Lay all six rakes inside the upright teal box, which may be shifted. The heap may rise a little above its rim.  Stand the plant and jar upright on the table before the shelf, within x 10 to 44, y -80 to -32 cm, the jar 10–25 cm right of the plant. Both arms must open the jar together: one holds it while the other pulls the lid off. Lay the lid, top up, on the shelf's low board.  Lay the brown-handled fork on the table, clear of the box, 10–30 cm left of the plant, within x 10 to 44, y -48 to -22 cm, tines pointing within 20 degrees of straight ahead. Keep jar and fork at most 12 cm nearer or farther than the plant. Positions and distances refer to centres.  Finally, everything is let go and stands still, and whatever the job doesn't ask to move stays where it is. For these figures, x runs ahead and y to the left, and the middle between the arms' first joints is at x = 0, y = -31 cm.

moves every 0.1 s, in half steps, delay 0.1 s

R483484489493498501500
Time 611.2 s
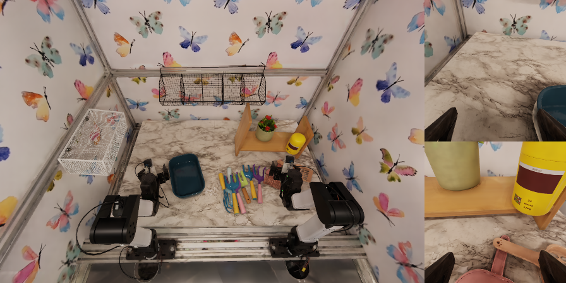C552 R592707375512529595599496489093 L425704368482530594598499519094

R468468476485498503500
R442438459477496505500
R430426448467496507500
R424442436451498505500
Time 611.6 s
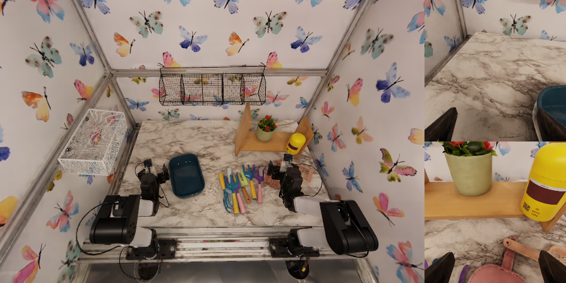C552 R584697372507530595600497494093 L425704368482530594598499519094

R424468422435500503500
R435502423430504498500
R448516428434506496500
R458516436442508493500
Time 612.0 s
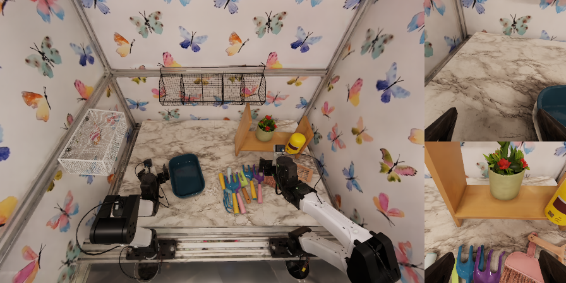C552 R567682366497547588600501502093 L425704368482530594598499519094

R481518451456510492500
R473506462462508495500
R461498467463506496500
R438484471464502499500
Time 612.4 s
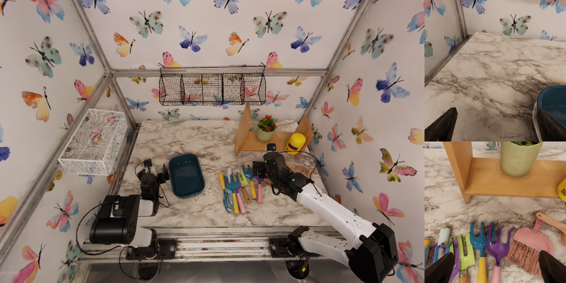C552 R559684360498566575600500503093 L425704368482530594598499519094

R430478473464502499500
R434482471464504499500
R435488469462502498500
R434490466461500497500
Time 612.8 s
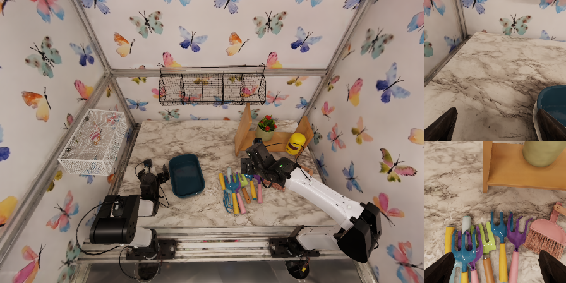C552 R544679358495577564600501506093 L425704368482530594598499519094

R432488465459500496500
R435488465462500495500
R459496466469500494500
R473500465472500494500
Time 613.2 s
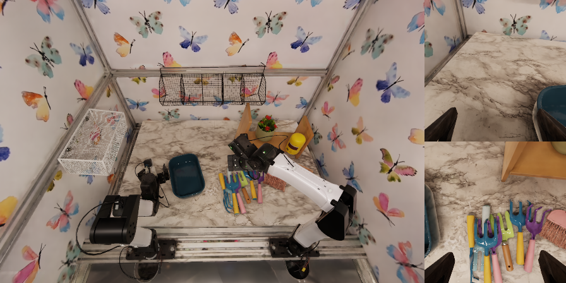C552 R530676356493586550600502509093 L425704368482530594598499519094

R481500469473500495500
R474494477477500496500
R474496477480500496500
R481498476482500495500
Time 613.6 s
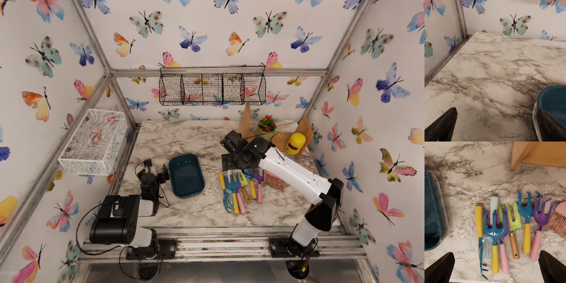C552 R524675354493591540600503510093 L425704368482530594598499519094

R486498479485500494500
R490498481487500495500
R491498484487500495500
R491498484487500495500
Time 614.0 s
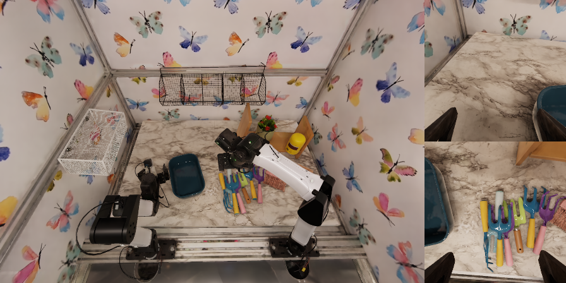C552 R521675353494593536599503510093 L425704368482530594598499519094

R491500484489500496500
R497502485491500495500
R501502485493500496500
R504502489494500494500
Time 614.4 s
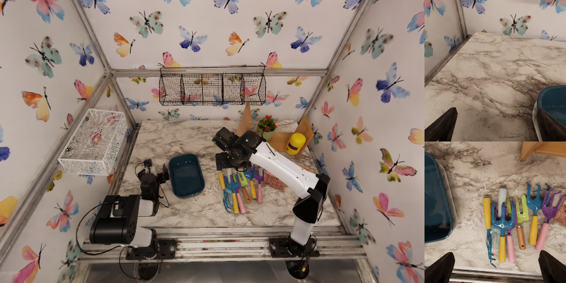C552 R519675352494594533599503511093 L425704368482530594598499519094

R503500490496502495500
R502500492
R502502492
R504502493
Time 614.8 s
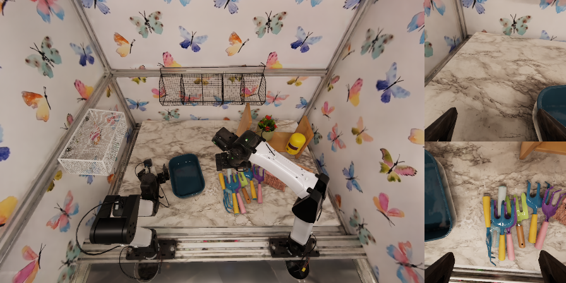C552 R519674351494595531599502510093 L425704368482530594598499519094

R505502496
R503500499
hold
hold
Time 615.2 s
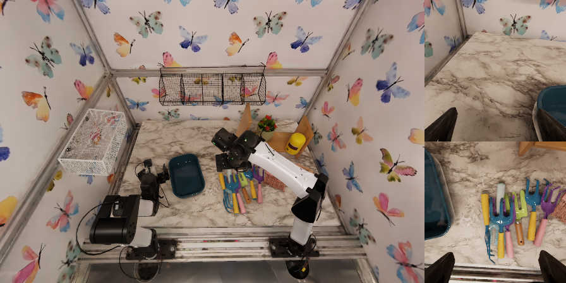C552 R520675351496595530600501510093 L425704368482530594598499519094

hold
hold
R513512500502502501460 L480500496500494500500
R528526499504504500460 L459500491500486500500
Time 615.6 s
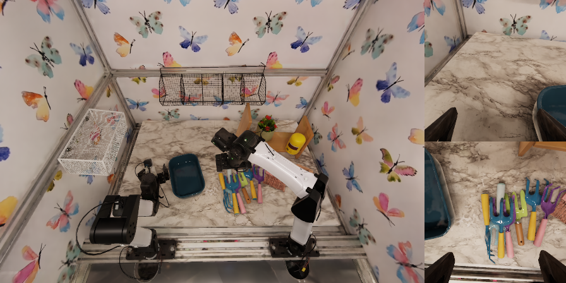C552 R520675351496595530600501510084 L425704368482530594598499519094

R548544496506506501462 L435500485500478500500
R563542498511510504482 L417498480500472500500
R557524508516510509490 L424498481500474500500
R556522515519510511500 L424496481502474501500
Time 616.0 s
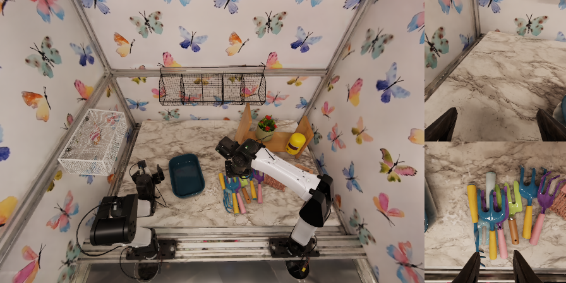C552 R527685347501596527600497507037 L415705366473530591596499529094

R553530515519510511500 L421496482502474501500
R560538512517508507500 L417496480502472501500
R560540512518508505500 L443496487502482501500
R559540514519508506500 L472496496502492501500
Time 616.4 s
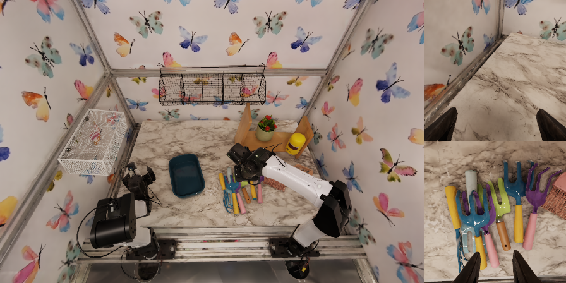C552 R537693347501595531600499501037 L403705362460531586591500542094

R557540513519506506500 L489494503
R560540512519506506500 L493494505
R559538514519506506500 L493494505
R556536515519506506500 L493494505
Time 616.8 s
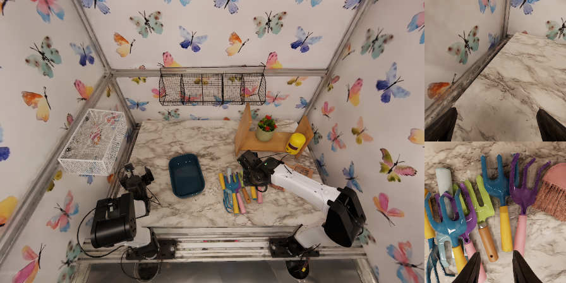C552 R549703346503594535600499494037 L401705361458531585590500544094

R537522516518502505500 L493490505
R530516516516502504500 L494488506
R525512516517500502500 L497488505
R530514512515502501500 L498492504
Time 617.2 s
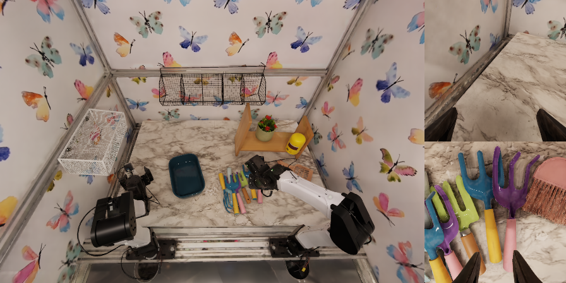C552 R554708346503593538600500492037 L401705362458531585590500545094

R529512509513502500500 L499496502
R524508511511500501500
R519506511511500501500
R519504508511500501500
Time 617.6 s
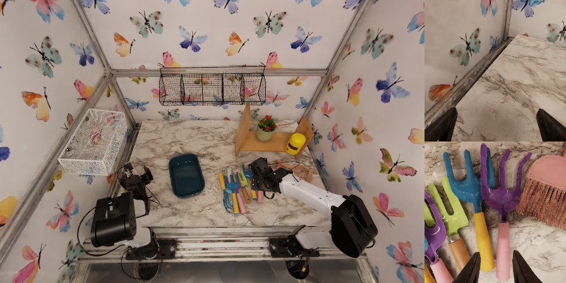C552 R558712346504592540599500489037 L400704362457529586589499545094

R518504505511500501500
R519504506511500501500
R519504506509500500500
R515500506509500500500
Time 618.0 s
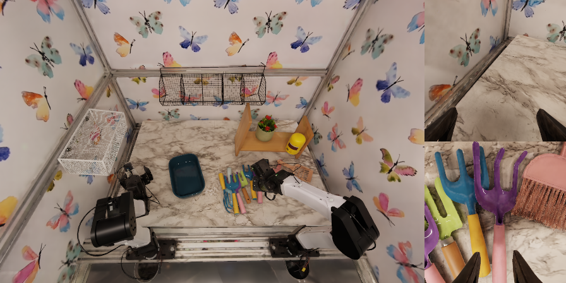C552 R560713346504591541599501489037 L400704362457529586589499545094

R511496506508498502500
R508494507508498502500
R507494504506498501500
R505496503506498501500
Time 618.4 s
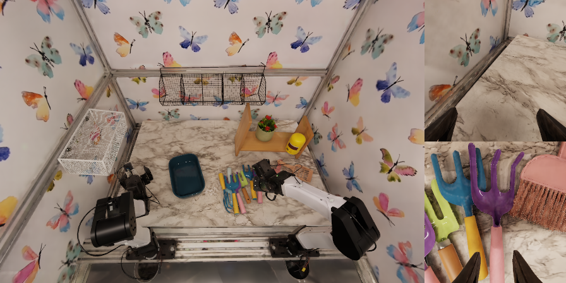C552 R561714347504591542599501488037 L400704362457529586589500545094

R505496503
R505496503
R503496504
hold
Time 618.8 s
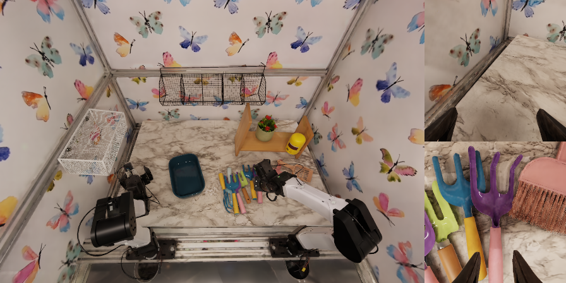C552 R561713347503590543599502489037 L400704362457529586590500545094

hold
hold
hold
R505516507
R508532515
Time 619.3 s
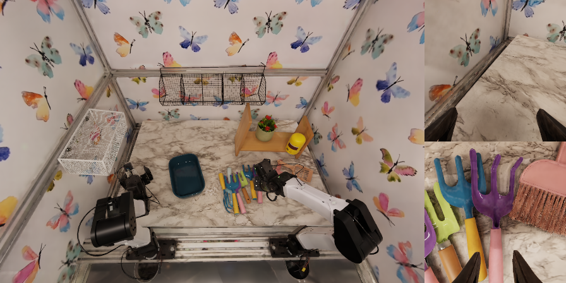C552 R561713347503590544599502489037 L400704362457529586590500545094

R507548517
R501552514
R496548511
R493530510
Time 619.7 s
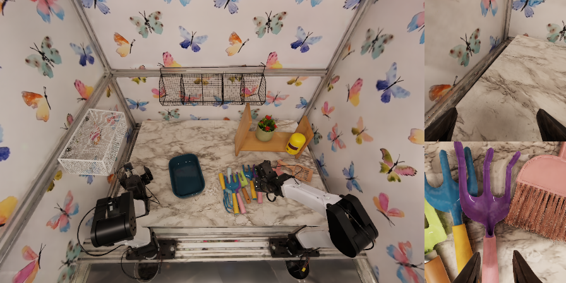C552 R563719349505590544599500488037 L400704362457529586590500545094

R491524509
R490522506
R492528502
R494530499
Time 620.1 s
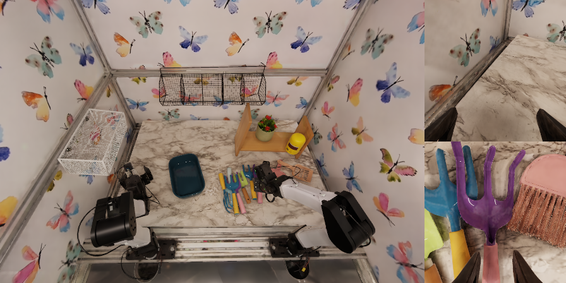C552 R563722350504589545599501489037 L400704362457529586590500545094

R494530499
R494528499
R493524501
R496518500
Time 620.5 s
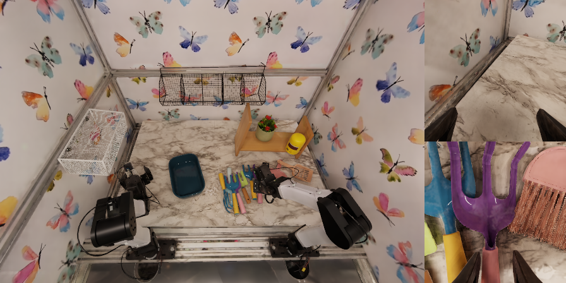C552 R563725350504589545599501489037 L400704362457529586590500545094

R496514500
R495512497
R496512495
R496512495495498502500
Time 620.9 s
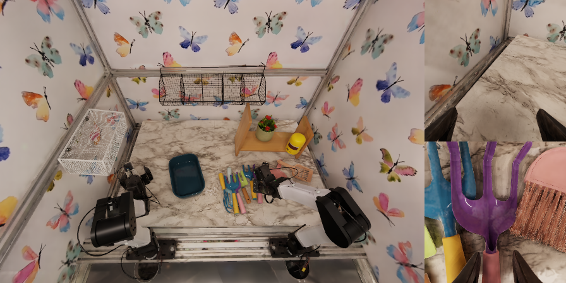C552 R563726350504589546599502489037 L400704362457529586590500545094

R496512495495498502500
R496510495
R497506496
hold
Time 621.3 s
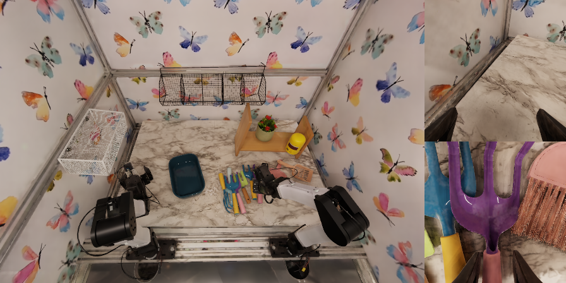C552 R562727350503590544599502489037 L400704362457529586590500545094

hold
hold
hold
R500502500499500497463
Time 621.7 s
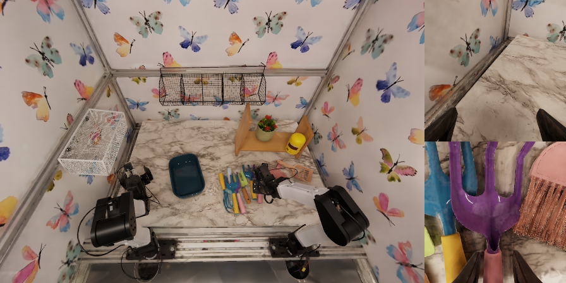C552 R562727350503590544599502490037 L400704362457529586590500545094

R500502500498500499463
R500500500500500500482
R500500500500500500482
R500500500498500499482
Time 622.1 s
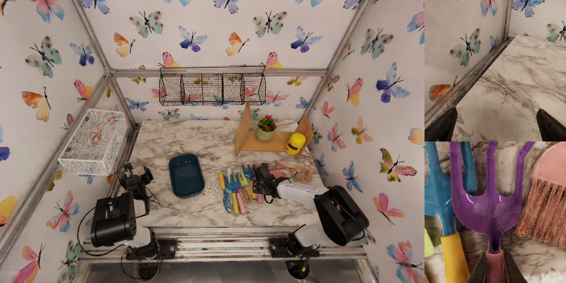C552 R562727350503590544599502490019 L400704362457529586590500545094

R500476500
R500450500
R500406500
R498368504
R491344504506500501490
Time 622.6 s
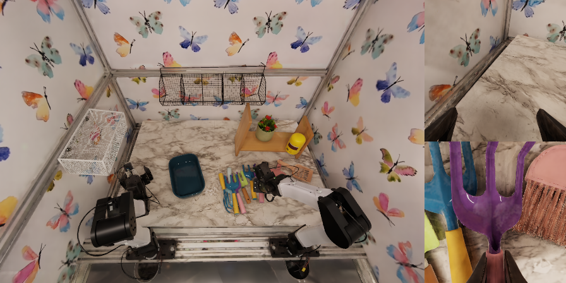C552 R562721350504591542599501490019 L400704362457529586590500545094

R489346496503498499490
R467390485499496497490
R449428481498494495490
R437456482500494496490
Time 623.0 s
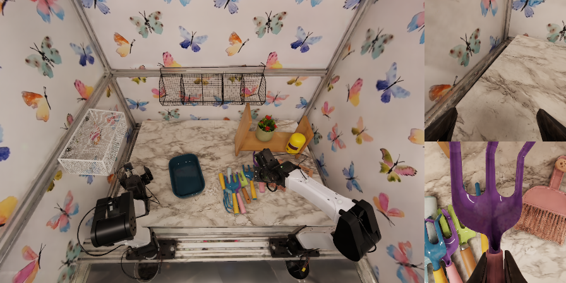C552 R555698352499589546600504495019 L400704362457529586590500545094

R431474492503498495490
R427480504508500498490
R422482510512500500490
R446480512512502500490
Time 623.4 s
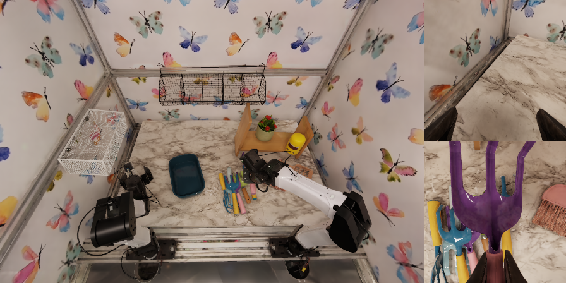C552 R544698350499590545600501501019 L400704362457529586590500545094

R441476516512502502490
R433474518514502503490
R415474518516498504490
R438478514514500503490
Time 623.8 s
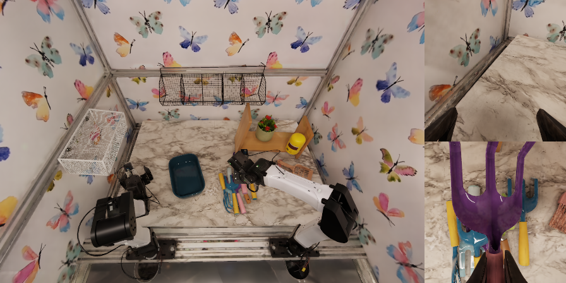C552 R533698351498589546600500505019 L400704362457529586590500545094

R439478517514500503490
R432474520516500504490
R412474520518498505490
R433476514515498506490
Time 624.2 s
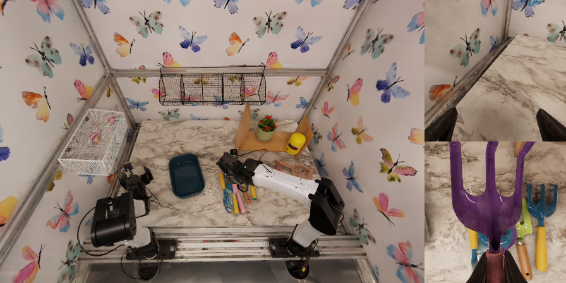C552 R522698352496587548600499509019 L400704362457529586590500545094

R435476515515500506490
R430474519515500506490
R410472519515496506490
R432476513513498505490
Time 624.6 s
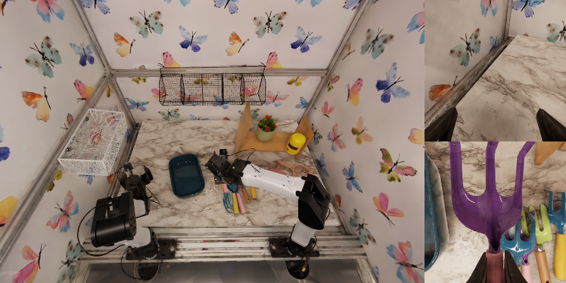C552 R511698353493586551599500513019 L400704362457529586590500545094

R435478510511498504490
R433478514514498503490
R413476517516496504490
R436480508512498502490
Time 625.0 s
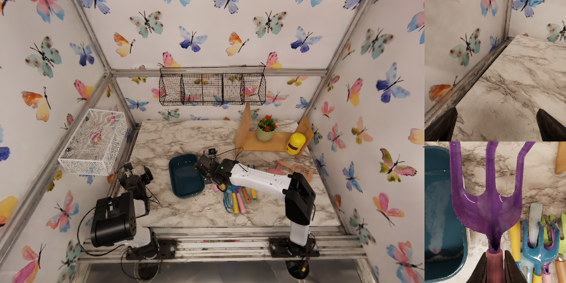C552 R499698354490584553598501518019 L400704362457529586590500545094

R436480508512498502490
R435478510512496502490
R417478514514496503490
R437480507511496501490
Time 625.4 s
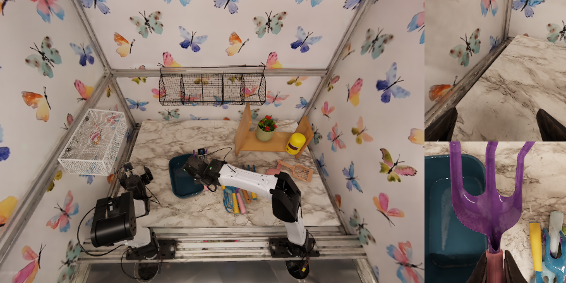C552 R485697355486582556598502522019 L400704362457529586590500545094

R438482505511496501490
R437482507512494500490
R419480511513492500490
R438484505512494500490
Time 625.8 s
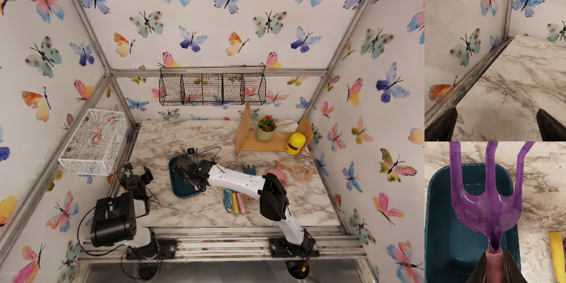C552 R475697356483580557597502525019 L400704362457529586590500545094

R445504500506494497490
R450520500503494495490
R450520504502494496490
R466542500494496494490
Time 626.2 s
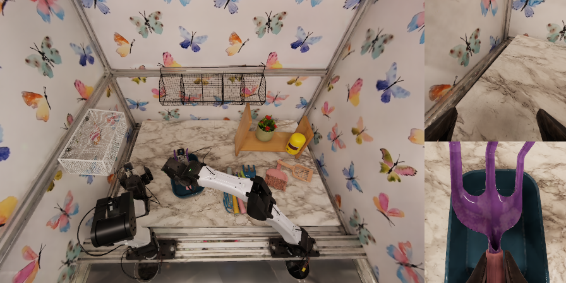C552 R464700357481579558596503529019 L400704362457529586590500545094

R483558493489496492490
R490548493489498494490
R497554494487498495490
R496552498485500499490
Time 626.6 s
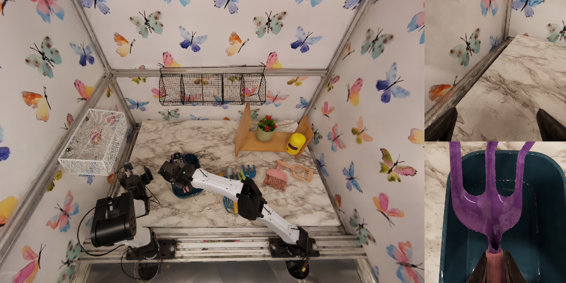C552 R462710356484583553595499531019 L400704362457529586590500545094

R496548500486500501490
R496532503490502501490
R496526503492502502490
R493520501494502503490
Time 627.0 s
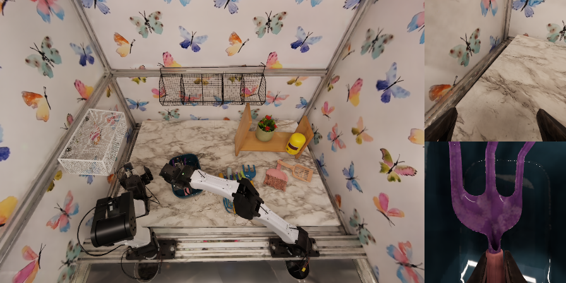C552 R462719356485587547595499531019 L400704362457529586590500545094

R493520501494502503490
R492518502
R493514505496502503490
R493510505
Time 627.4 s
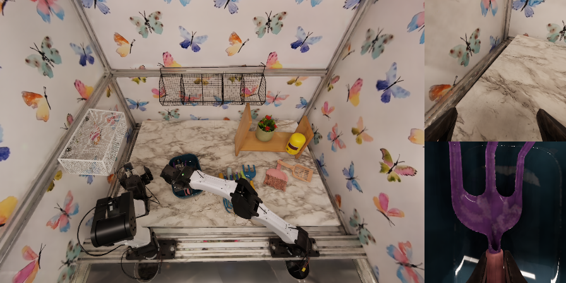C552 R462724355486589543595499532019 L400704362457529586590500545094

R491508504498502504490
R494508503496502503490
R494508503
R496508503
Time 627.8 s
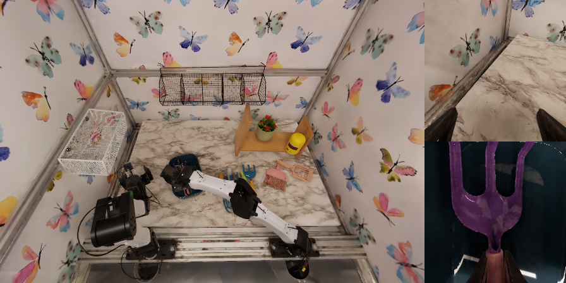C552 R461726355486590542595500532019 L400704362457529586590500545094

hold
hold
hold
hold
hold
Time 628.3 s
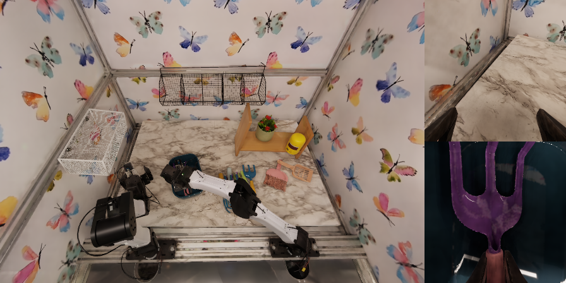C552 R461726355486590542595501532019 L400704362457529586590500545094

R500502500499502502518
R500502500500502500518
R500502500500502500516
hold
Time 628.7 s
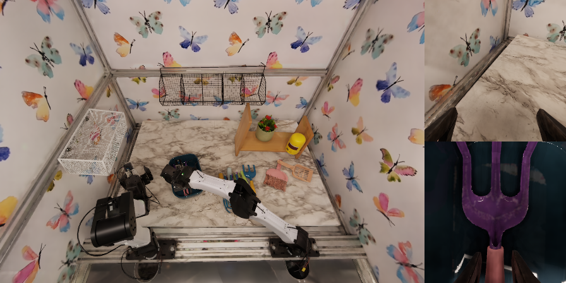C552 R461727355486590541595501531035 L400704362457529586590500545094

hold
R499492502
R499464502507500504500
R499438502513500505500
R500396504523500508500
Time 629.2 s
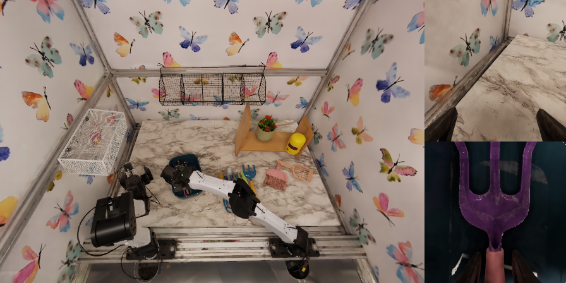C552 R461728355486590541595500531035 L400704362457529586590500545094

R498348508533500511500
R492352507531500515500
R494336506534500516500
R504336505536500513500
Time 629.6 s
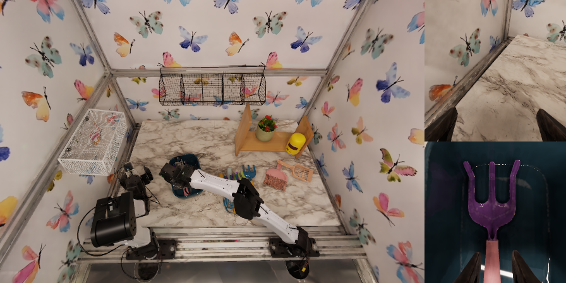C552 R461715356484585550595500530035 L400704362457529586590500545094

R538366502529502509500
R564390500522504505500
R582414499514504503500
R581430506511506506500
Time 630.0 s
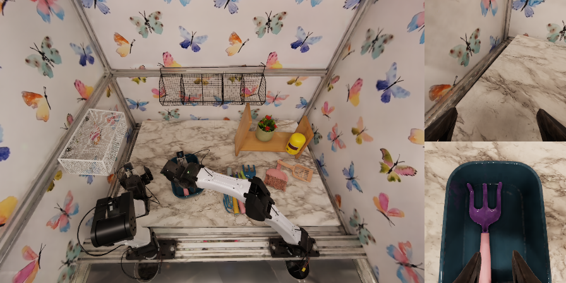C552 R469700354484580557596499529035 L400704362457529586590500545094

R584446509508506507500
R589458512504508505500
R561460508505504507500
R559460505502504508500
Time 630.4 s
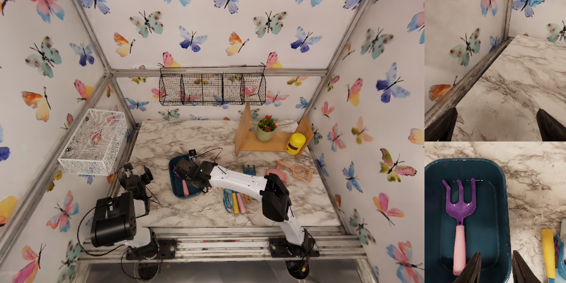C552 R482698355488581557597497525035 L400704362457529586590500545094

R564464500502502508500
R581468494499502506500
R561466497501502507500
R559466500500502509500
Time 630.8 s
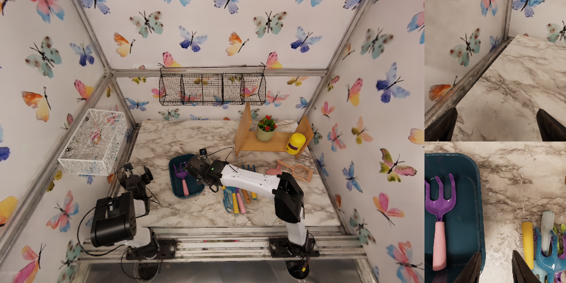C552 R495696355491582556598497520035 L400704362457529586590500545094

R563470498498500508500
R583480490495500504500
R563476493
R564474496499500506500
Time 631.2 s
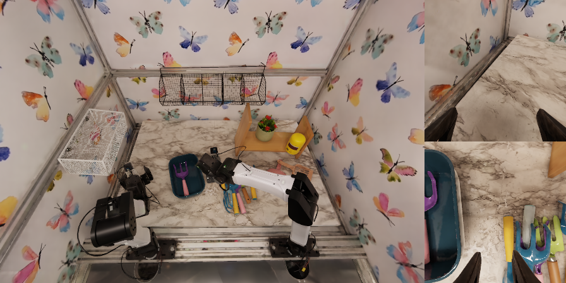C552 R505696355492584554599498517035 L400704362457529586590500545094

R566476495499500506500
R583482490496500503500
R563480493
R564480492498498504500
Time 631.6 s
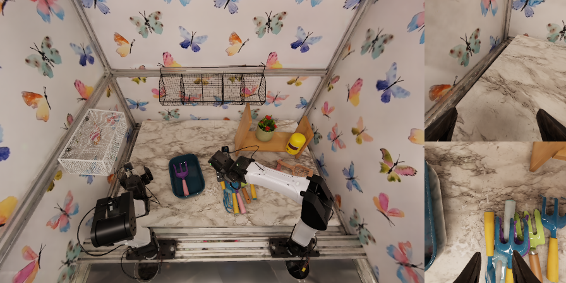C552 R518694355494585552599500513035 L400704362457529586590500545094

R570486488496498503500
R586490485495500502500
R567486491
R566488488496498503500
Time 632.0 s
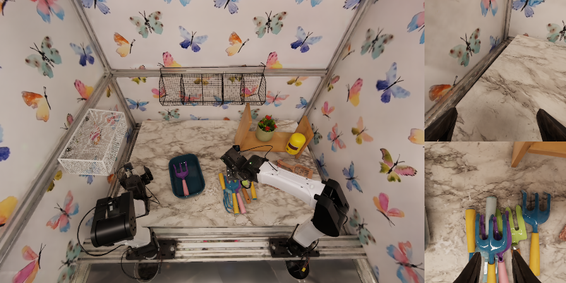C552 R528694355495587549600501509035 L400704362457529586590500545094

R569496485495496502500
R585502482493498501500
R567496486
R554514484496494500500
